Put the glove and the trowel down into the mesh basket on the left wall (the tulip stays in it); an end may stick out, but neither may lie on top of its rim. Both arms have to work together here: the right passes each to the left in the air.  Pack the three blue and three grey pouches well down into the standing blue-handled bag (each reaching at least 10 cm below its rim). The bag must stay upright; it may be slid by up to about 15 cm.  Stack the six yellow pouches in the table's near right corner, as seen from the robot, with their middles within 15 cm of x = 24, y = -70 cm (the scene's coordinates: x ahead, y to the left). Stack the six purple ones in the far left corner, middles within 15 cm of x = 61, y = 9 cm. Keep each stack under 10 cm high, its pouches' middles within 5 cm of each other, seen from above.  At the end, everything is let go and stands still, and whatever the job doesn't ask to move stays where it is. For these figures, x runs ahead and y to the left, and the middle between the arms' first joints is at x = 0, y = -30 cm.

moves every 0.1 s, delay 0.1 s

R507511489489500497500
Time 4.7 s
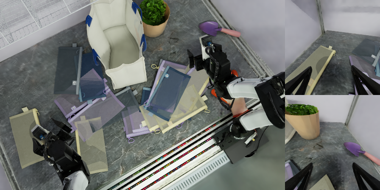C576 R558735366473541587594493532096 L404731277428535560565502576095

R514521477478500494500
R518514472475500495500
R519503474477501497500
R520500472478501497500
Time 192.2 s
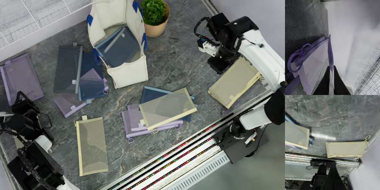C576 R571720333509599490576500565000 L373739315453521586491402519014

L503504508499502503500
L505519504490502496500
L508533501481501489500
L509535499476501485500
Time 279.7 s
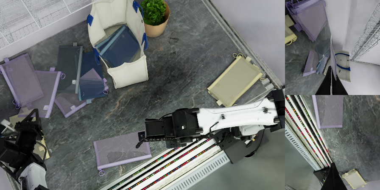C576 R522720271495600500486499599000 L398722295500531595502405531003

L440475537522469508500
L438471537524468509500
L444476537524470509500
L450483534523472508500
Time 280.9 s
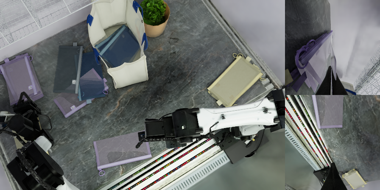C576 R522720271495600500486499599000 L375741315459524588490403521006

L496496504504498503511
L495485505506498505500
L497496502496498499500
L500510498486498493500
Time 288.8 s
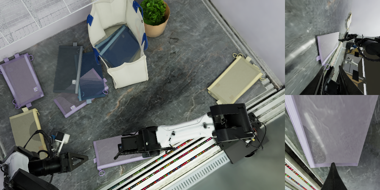C576 R503753264494600500484499599000 L445737250586547519546412511035

R504507498 L502509505501499502500
R504507498 L505518510502499503500
R504507498 L508524511502499503500
R504507498 L509526513503500503500
R504507499 L504528511502499503500
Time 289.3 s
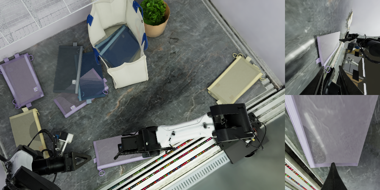C576 R503753264494600500484499599000 L448740250587547517546412511035

R504507499 L500529509502499503500
R503507498 L497528506502498502500
R504507498 L498527504501498501500
R504507499 L498519504
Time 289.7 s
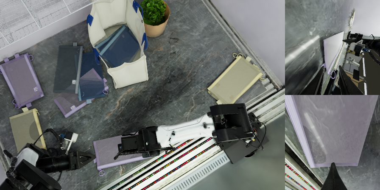C576 R503753264494600500484499599000 L450747251587547516545412511035

R504507499 L497512505
R503507498 L501508508502498502500
R503507498 L504509510502497503500
R504507499 L508509511502497503500
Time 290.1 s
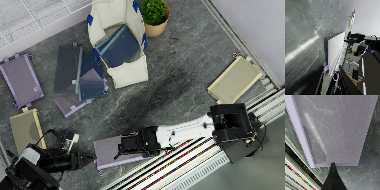C576 R503753264494600500484499599000 L451749251588545517544411512035

R504507498 L509509511503498504500
R503507498 L509508510503499506500
R504507498 L508507510504499507500
R504507499 L509496509505500506500
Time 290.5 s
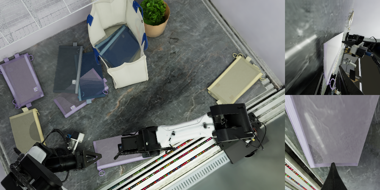C576 R503753264494600500484499599000 L457749251589542517540410515035

R504507498 L510485508506501504500
R504507498 L507480509507500495495
R504507498 L505477508508498486495
R504508499 L502484508507497482492
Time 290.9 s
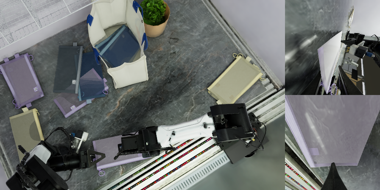C576 R503753264494600500485499599000 L460746252589542516541410510032

R504508498 L501491507506498481492
R504508499 L498493506505497487492
R504508499 L499499504503497492492
R504509498 L501505501502496495492
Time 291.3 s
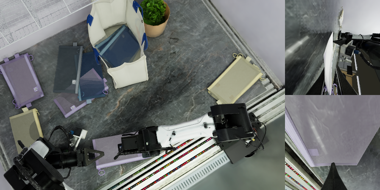C576 R503753264494600500485499599000 L460742254595529516528404506021

R504509498 L501507500500496496492
R504509498 L501507499499496496493
R504509499 L501507499499496496494
R504509498 L501508498499497496495
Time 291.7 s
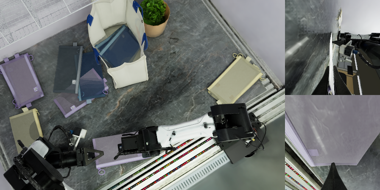C576 R503753264493600500485499599000 L460741255595527517527404504009

R504509499 L500509498499497498495
R504509499 L501509498499498498500
R504509498 L501509498
R504509498 L501510497499498498500
R504509499 L501509498499498498506
R508504499500500495500 L500506499499497498500
R511499500501500492500 L500504501500496497500
R513477500501501492500 L503494503500489495500
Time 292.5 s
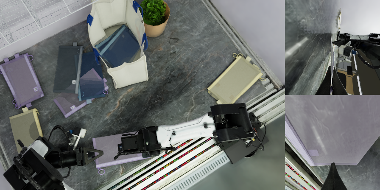C576 R503753264494600500485499599000 L460741255595527518526404504003

R512454500501501493500 L505485505501483492500
R510439511500508499500 L507477504501479491500
R500500500500500500500 L500500500500500500500
R500500500500500500500 L500500500500500500500
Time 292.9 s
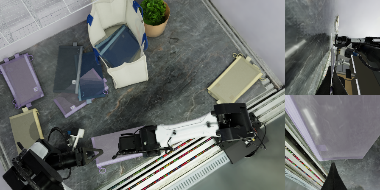C576 R505746265500600501486499599000 L461738256594521527520402507003

R499509499 L494506504502507505500
L494506504502507505500
R498497500 L496508504504505506500
R498497500 L497508504504504507500
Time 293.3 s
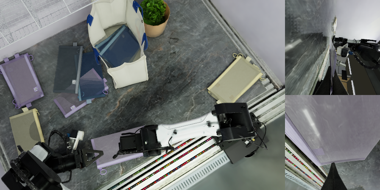C576 R505747265500600501487499599000 L461737255595518527516402510004

R498498500 L497508504504504507500
R498498500 L497508504504504507500
R498498500 L497508504504504507500
R504476501501500497500 L498507503504503506500
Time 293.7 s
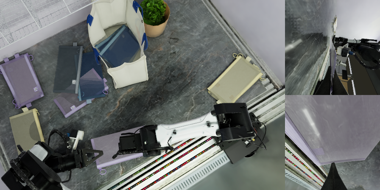C576 R505747265501600501487499599000 L460737255595519526517402509003

R509454502501501495500 L499505502503502504500
R510443514501508499500 L499504501502501503500
R515444527501515504500 L499504501502501503500
R529453545501524507500 L501494505504493502500
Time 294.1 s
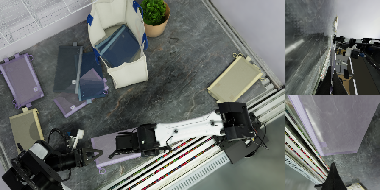C576 R505737266502600501488499599000 L460738256595520525519402508003

R535457559502531510500 L503485510506485500500
R542467565502533509500 L507477507506482499500
R542474565503533508500 L510467502503482496500
R544479563503531508500 L507467500501487495500
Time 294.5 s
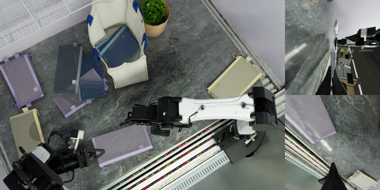C576 R515725284495600502519498598000 L462738256591522534523403503003

R546481561503529508500 L501471502499490495500
R546479560503531509500 L498477503498493495500
R544478561504533510500 L499479501497494494500
R526479564504533508500 L499479500497494494500
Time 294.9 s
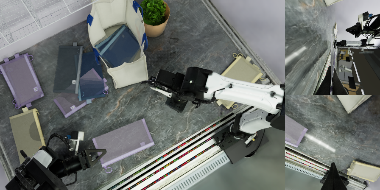C576 R529720306490599507551499586000 L464736257589522539523403501003

R509481567504531505500 L499479500497494494500
R496486546503520504500 L500480499496495494500
R493492524503511503500 L502483498495497493500
R499496505502505502500 L504487497495499493500
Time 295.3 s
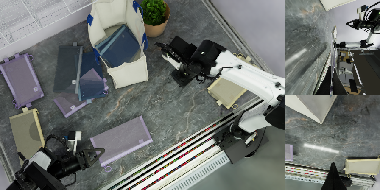C576 R534715325489599512574500567000 L462733258588522543524403500003

R499495501502502502500 L504491496495500494500
R499495501503502502500 L503494497496500496500
R499495501503502502500 L502497498498501498500
R499495501502501502500
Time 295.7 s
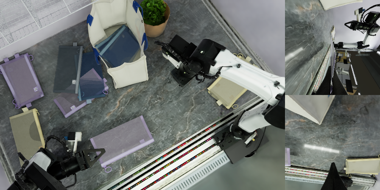C576 R534716326490599513575499566000 L463731257588519543519402505003

R499495501502501502500
R499495501502500502500
R499495501
R499497501
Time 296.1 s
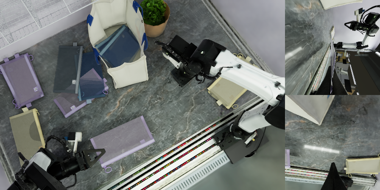C576 R534715326489598514576499565000 L463730257588518543517402506003

hold
hold
hold
hold
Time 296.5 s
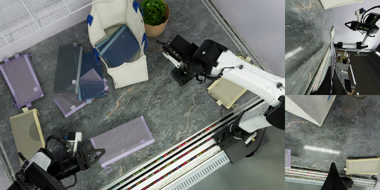C576 R533714326488598515576499565000 L463730257588518543517402506003

L484487515500489502500
L469473530499478504500
L454467538500472506500
L447467540501470506500
L445478536500472502500
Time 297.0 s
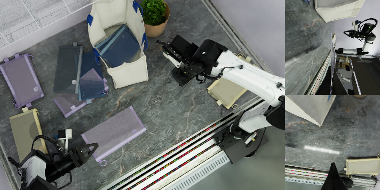C576 R533714326488598515576499565000 L455723263579525557525403508003

L446486532499475500500
L446489530499477500500
L446489529500479501500
L447487528502480502500
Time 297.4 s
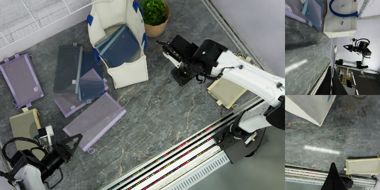C576 R533714326488598515576499565000 L442720271562530572524405519003

L447486527503481503500
L447486526503482503500
L448487525503482504500
L448488524503482505500
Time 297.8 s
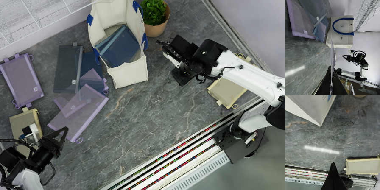C576 R533714326488598515576499565000 L429718277549532581519405525003

L448487524504481506500
L449486523504480506500
L451487522505480506500
L451487523505479506500
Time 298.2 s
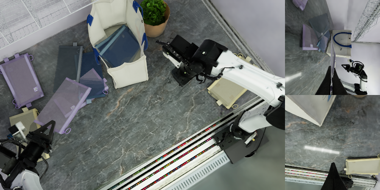C576 R533714326488598515576499565000 L417717283534533588515406530003

L451486524506478506500
L451488526508477506500
L452491528509476505500
L452494530510475504500
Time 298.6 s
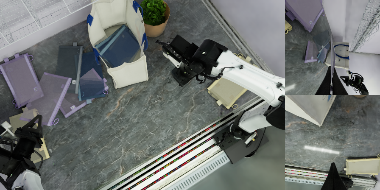C576 R533714326488598515576499565000 L405715288515533593511406532003

L452492533512474505500
L450489535515472506500
L449488535517470507500
L448488536520469507500
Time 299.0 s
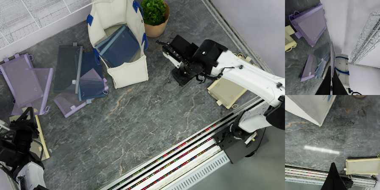C576 R533714326488598515576499565000 L394720296494531595502405531003

L446485536523468507500
L448488536524469507500
L452490535524471507500
L464499529516478505500
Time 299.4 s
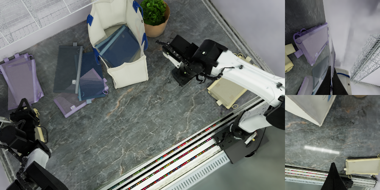C576 R533714326488598515576499565000 L382729307469525592493403524003

L475509523508485503500
L483507516503492503500
L488506513501496503500
L492506509503498504500
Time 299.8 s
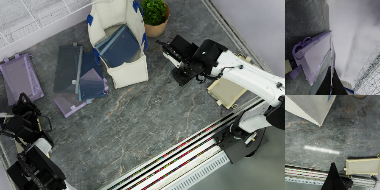C576 R533714326488598515576499565000 L376737314459525588489403522003

L495508507505498505500
L497509505504498504517
L498508504503498503517
L498501503504499504511
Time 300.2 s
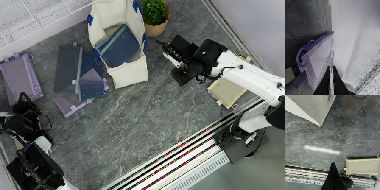C576 R533714326488598515576499565000 L375741315458526587488403523014

L497493504505499505500
L500504501496499499500
L502518497486499493500
L503516496482499492500
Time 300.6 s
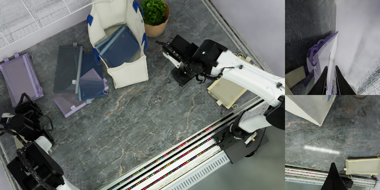C576 R533714326488598515576499565000 L376745314459532586484405528019

L502506496481499492500
L500497499485498495505
L497488504489498498505
L496488504494499500500
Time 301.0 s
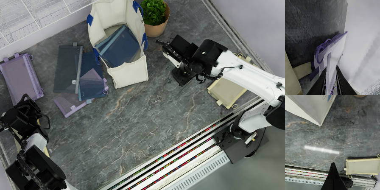C576 R533714326488598515576499565000 L376746314463549579476413543022

L496490504497499502500
L497490503500499504500
L496489503502499504500
L496489504502499505500
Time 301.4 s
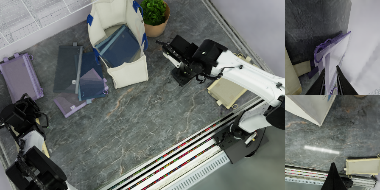C576 R533714326488598515576499565000 L376747314465554576474416548024

L496488504503499505500
L496488504503499504500
L496489504503499504500
L496490504503499504500
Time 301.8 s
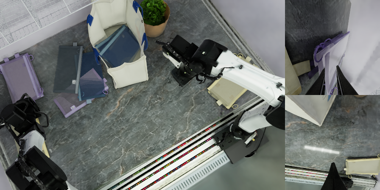C576 R533714326488598515576499565000 L376746314464554576474416548024

L497490504503499503500
L497490503503500503500
L498492503503500502500
L499493502
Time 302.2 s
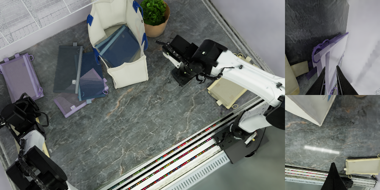C576 R533714326488598515576499565000 L376745314462553576476415547024

L500495502
L500498501
hold
L501502500
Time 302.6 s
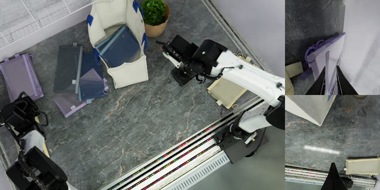C576 R533714326488598515576499565000 L375744315461551577477414546024

L501502500
L501502500
L501502500
L501502500
L501502500
L501502499
hold
L508502486
L515502473499501499500
L517489467497502500500
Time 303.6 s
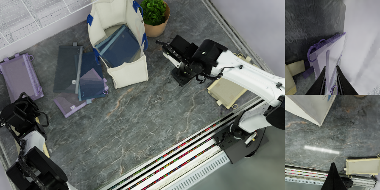C576 R533714326488598515576499565000 L377744313462552576477415546024

L513472470496503502500
L509465489493508513500
L514472504488514521500
L524495520481522528507
